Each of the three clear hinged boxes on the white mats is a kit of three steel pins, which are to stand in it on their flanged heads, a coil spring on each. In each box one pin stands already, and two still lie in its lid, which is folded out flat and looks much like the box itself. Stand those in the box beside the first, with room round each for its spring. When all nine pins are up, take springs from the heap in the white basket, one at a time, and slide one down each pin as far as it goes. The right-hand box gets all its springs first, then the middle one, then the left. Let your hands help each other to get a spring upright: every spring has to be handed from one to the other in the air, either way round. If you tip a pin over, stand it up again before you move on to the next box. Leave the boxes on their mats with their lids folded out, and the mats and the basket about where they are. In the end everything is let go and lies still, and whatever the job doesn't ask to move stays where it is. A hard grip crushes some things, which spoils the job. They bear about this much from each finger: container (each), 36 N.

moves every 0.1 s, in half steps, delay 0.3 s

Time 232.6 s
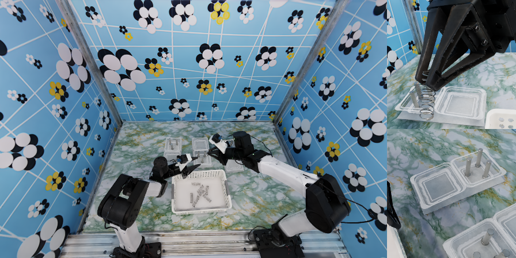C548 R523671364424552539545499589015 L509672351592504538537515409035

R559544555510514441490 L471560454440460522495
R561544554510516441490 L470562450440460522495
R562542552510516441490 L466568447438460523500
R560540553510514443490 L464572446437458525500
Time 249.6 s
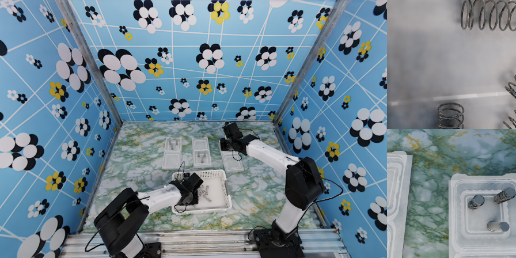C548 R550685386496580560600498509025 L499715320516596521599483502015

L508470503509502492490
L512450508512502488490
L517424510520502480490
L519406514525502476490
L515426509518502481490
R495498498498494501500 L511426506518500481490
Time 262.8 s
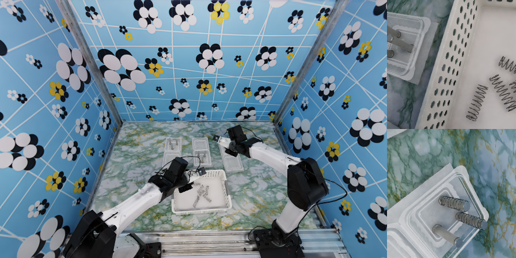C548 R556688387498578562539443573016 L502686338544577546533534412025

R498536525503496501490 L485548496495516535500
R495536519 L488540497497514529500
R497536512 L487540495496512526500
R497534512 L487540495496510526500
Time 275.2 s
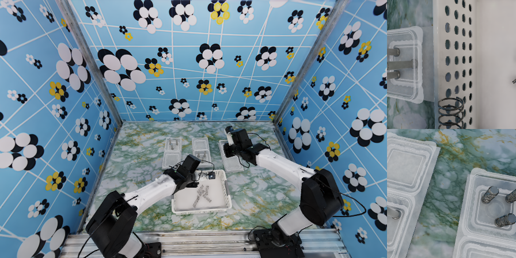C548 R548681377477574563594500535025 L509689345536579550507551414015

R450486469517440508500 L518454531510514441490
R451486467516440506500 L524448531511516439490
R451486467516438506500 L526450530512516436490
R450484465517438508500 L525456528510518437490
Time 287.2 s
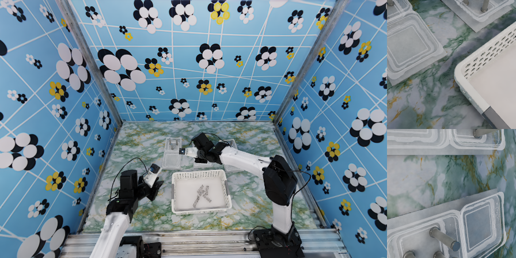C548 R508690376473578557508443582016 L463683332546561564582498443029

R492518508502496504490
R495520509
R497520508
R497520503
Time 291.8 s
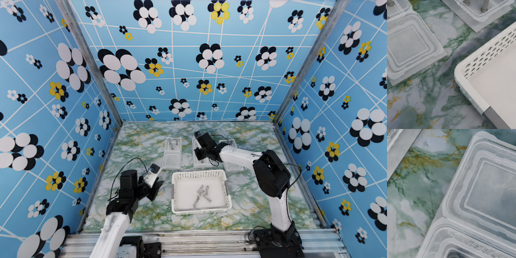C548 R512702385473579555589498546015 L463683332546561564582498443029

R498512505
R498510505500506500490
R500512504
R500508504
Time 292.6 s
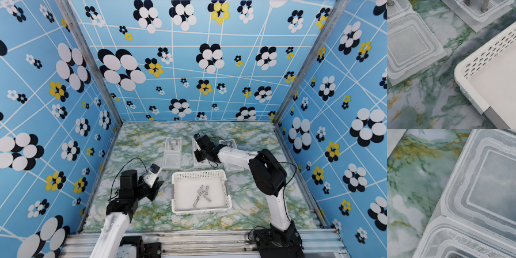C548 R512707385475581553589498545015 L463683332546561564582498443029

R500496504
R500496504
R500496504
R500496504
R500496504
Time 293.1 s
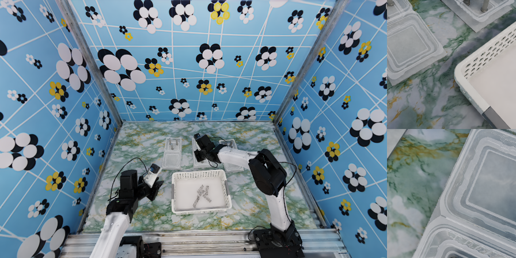C548 R513707385475581554590499544016 L463683332546561564582498443029

R499498503
hold
hold
hold
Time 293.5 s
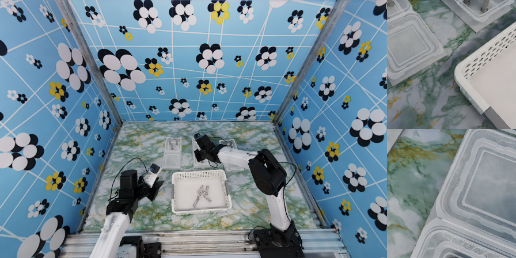C548 R513707386476580554590498543016 L463683332546561564582498443029

R500498500500498500514
R499498498500500500507
R497496499500500500509
R497494499
R497474499504500505500
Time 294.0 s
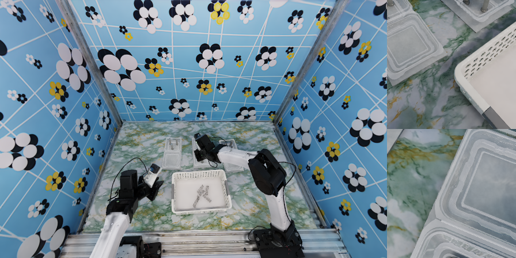C548 R513707386476580555590498543025 L463683332546561564582498443029

R497456499507500506500
R497428499511500510500 L512504497496498502500
R497398499517500514500 L523506497494496502500
R497384499520498515500 L525508498494494502500
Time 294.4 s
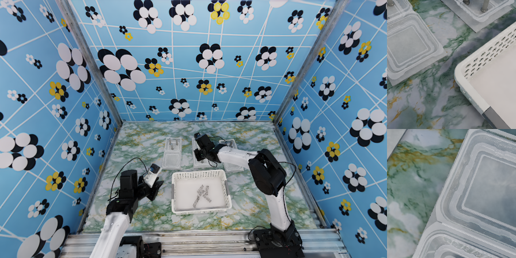C548 R513707386476580555590498543025 L463683332546561564582498443029

R512386488522494515500 L541516495489486505500
R526406475522490510500 L554522494485480506500
R532428469518486507500 L560528493483476507500
R542440460520480502500 L552530499482468508500
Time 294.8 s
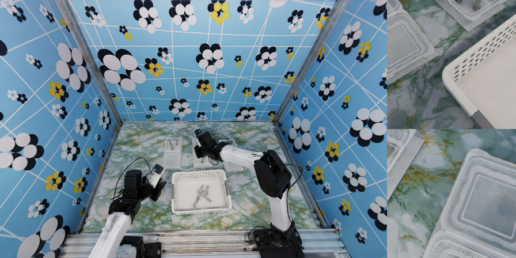C548 R512694387471574561590501543025 L468683331546563562582498442029

R550446454524474500500 L550526505482462510500
R561452445526470500500 L555520507484460509500
R538454462522474501500 L533510510492464506500
R534452463525472502510 L530512509492464506500
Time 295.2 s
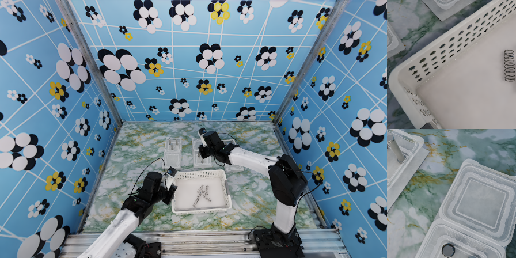C548 R519688380467570563588498548025 L482689327541572556583496445029

R536456458527470501510 L535516506490464507500
R554464439525466498505 L556522500485466511500
R541462454522472499500 L540522496487472510500
R536456456524470500500 L533524495487470510500
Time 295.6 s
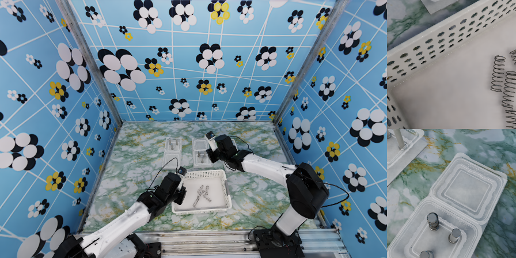C548 R528685374462566565582492556034 L492691327533577554589495454029

R537464449525466498500 L535528491486470513500
R553472436524464496500 L550532489480468515500
R539474448521470498500 L536528487484474513500
R531472452521470498500 L523526488487474514500
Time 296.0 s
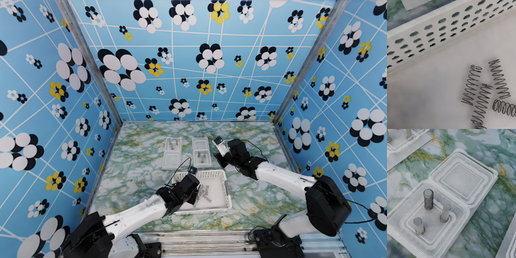C548 R536681368457561566577486563035 L502694327527581552592494461029

R527482451518470497500 L514526487487476516500
R530490448515470495500 L519528488487478516500
R527490451514474496500 L513526486489482516500
R518494455510474498500 L503524486492484517500
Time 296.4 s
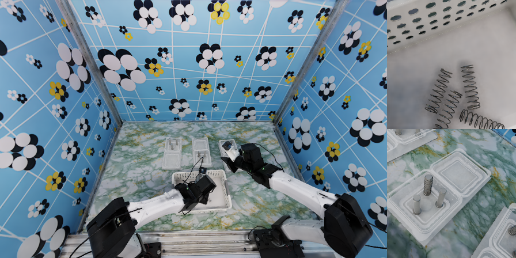C548 R545677361450556566568478570035 L513697326520586546595493471029

R512502458507478497500 L495520489494486516500
R509506461505480496500 L492518491494488516500
R508508464503482497500 L490518491496490515500
R509508466504484498500 L490516491496490515500
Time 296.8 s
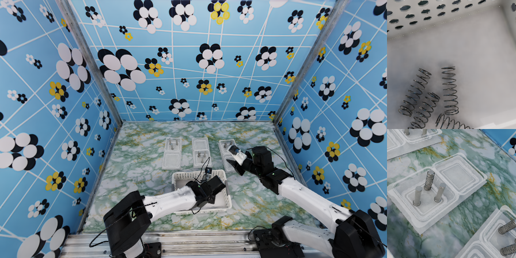C548 R550674357446552566563472573035 L519699324516589543597494476029

R510508467504486498500 L491518489496492515500
R509508466504486498500 L493518490496492515500
R506506469502486499500 L489516490496492515500
R503506472500488500500 L485514491497494514500
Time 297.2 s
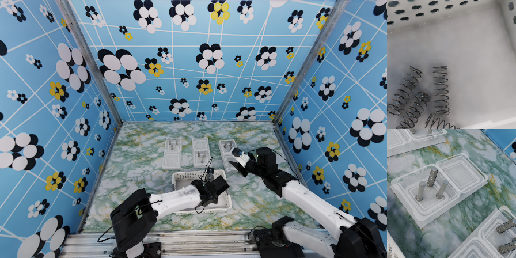C548 R552674355444551565559470575035 L522700324514590541598494480029

R499510477500488500500 L479514492499494513500
R498510479500490500500 L477514492499496513500
R498510479500492500500 L479514492499496513500
R498510481498492501500 L479512492500498515500
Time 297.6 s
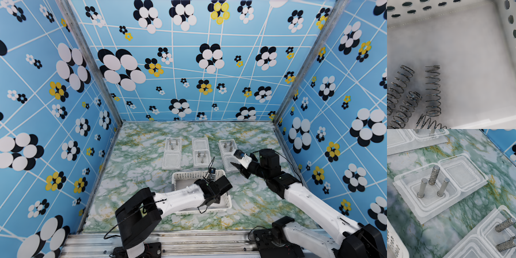C548 R553673354443550565557468575035 L523700324513591540598494481029

R497508484498494501500 L482510493501498513500
R498502490 L486506497501498508500
R498502494 L492502501
L494500502
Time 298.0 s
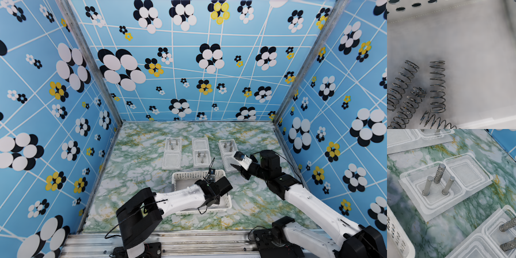C548 R553674352441551563555469577035 L521702323509592539598498482029

hold
hold
hold
hold
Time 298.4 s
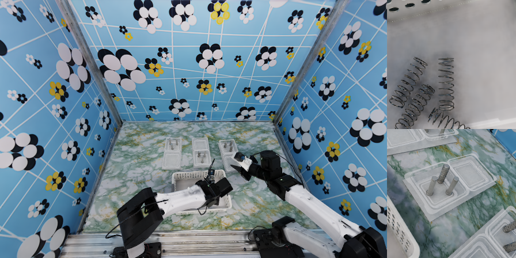C548 R552674351440551562554469578035 L520702323507591540599500483029

L501506513
L504512524
L508522544
L513524560
L516516556
L518518542499504494500
L519518529499504494500
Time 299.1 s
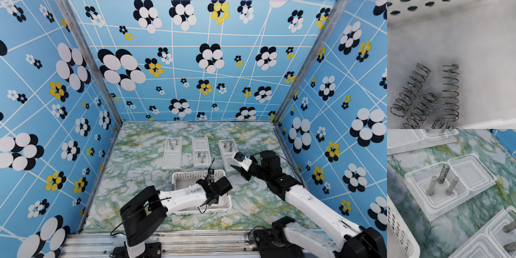C548 R552674351440551562554469578035 L520705327504592540599502485029

L518522523499504494500
L515518520499504494500
L516516517499504494500
L514514513499504494500
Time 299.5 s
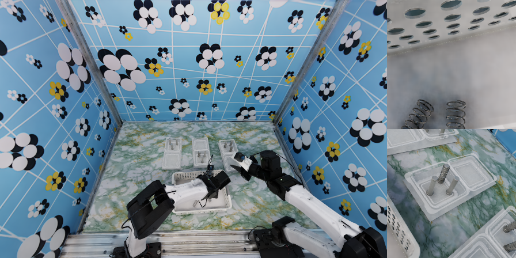C548 R552674351440551562554469578035 L520709332504592540599503485029

L514516512500504496500
L511512510500504496500
L510512509500504496500
L508512509500504496500
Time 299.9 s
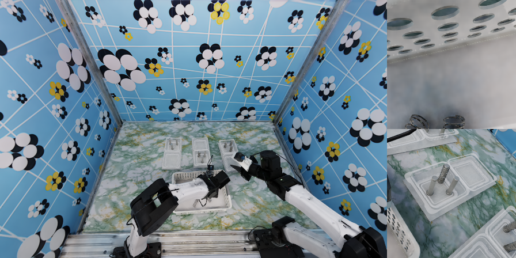C548 R552674351440551562554469578035 L521712334504592540599502485029

L506512508
L502512506
L502510504
L501510502
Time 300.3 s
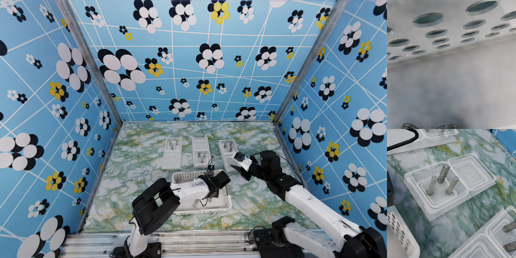C548 R552674351440551562554469578035 L522713335505591541599501484029

L500510500
L498510501
L497510499
L499508498
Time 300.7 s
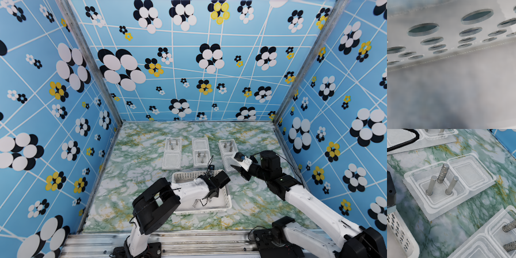C548 R552674351440551562555469578035 L523713335506591541599501484029

L499506498
hold
hold
hold
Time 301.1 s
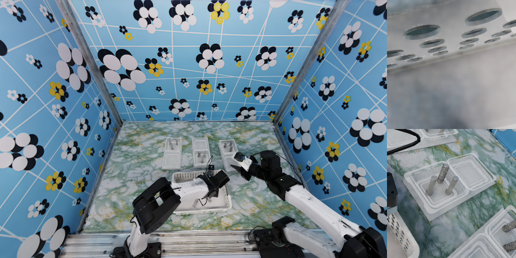C548 R552674351440551562555469578035 L522714335507591540599500483029

hold
L499500498500498500471
L500500500500498500471
L500500500500500500486
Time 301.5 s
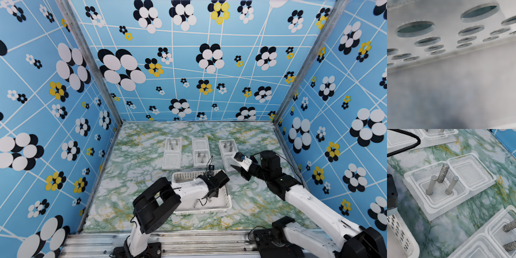C548 R552675351440551562555469578035 L522714335507591540599500483029

L500498500500500500486
L500500500500500500486
L500492500501500497490
L503486501
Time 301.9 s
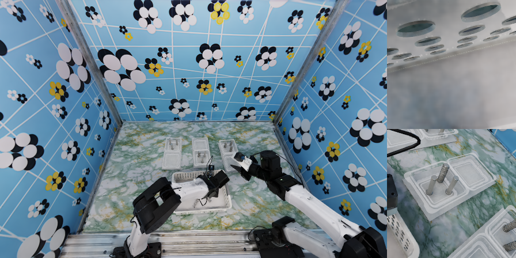C548 R552675351440551562555469578035 L522714335507591540599500483015

L506466504505500491490
L509446507508500488490
L515416509514500481490
L518392512518500475490
L516404511516500478490
L512404508515500478490
L509408507513500479490
L509410507513498479490
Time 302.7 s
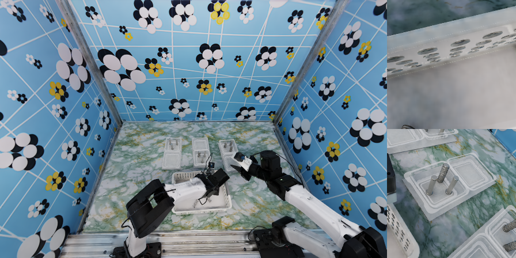C548 R552675351440551562555469578035 L524703336515588545598493483015

L505410511504494474490
L501416517497490473490
L495432524483484470490
L497440528473480468490
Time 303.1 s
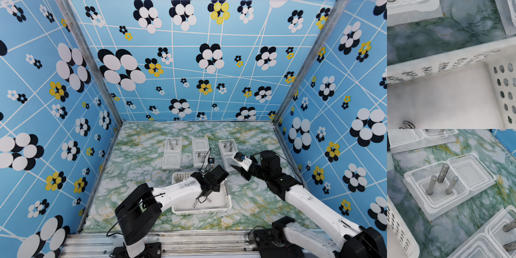C548 R552675351440551562555469578035 L525695337521585549597486482015

L496448526466478467490
L496460521462478468490
L497474514459480470490
L496486511455480472490
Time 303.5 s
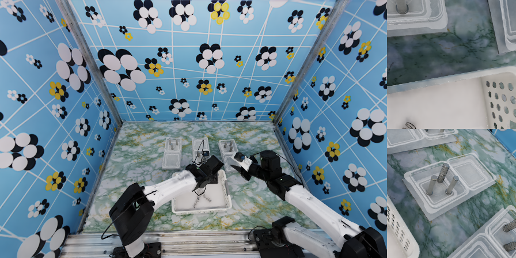C548 R552675351440551562555469578035 L522688342526586544596474493015

L496486511453480472490
L497480512455480472490
L499474513454480470490
L498476510454480470490
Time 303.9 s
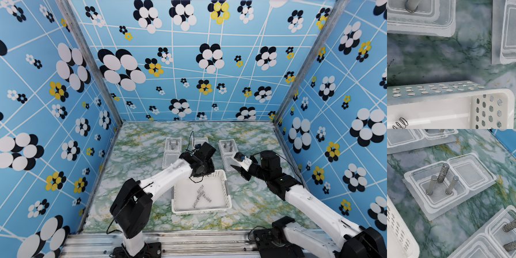C548 R552675351440551562555469578035 L519686347534589530591461514015

L498476510454480470490
L497476508454480470490
L500476509454482470490
L500474509454482470490
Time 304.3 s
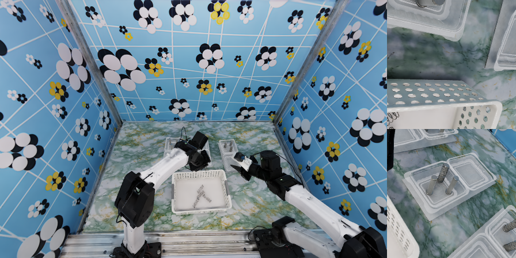C548 R552675351440551562555469578035 L517685352542589516582455534015

R484498503502498499500 L500472509454480470490
R467498504 L499472507452480470490
R440494508504496500500 L500472504455482472490
R421482514508496503500 L502472504460484474490
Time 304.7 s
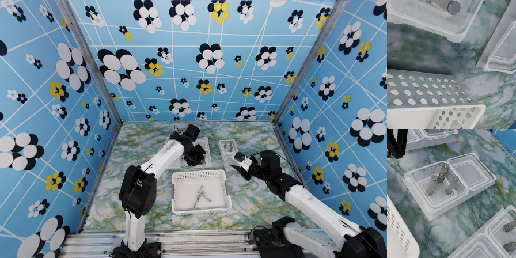C548 R552675351441551562554469578035 L514684357552585504571454553015

R418470522511498506500 L502474499463486475490
R421458530515502509500 L504474498468488477490
R431454532516504511500 L506474499472490480490
R439456531514504512500 L506474499475492482490
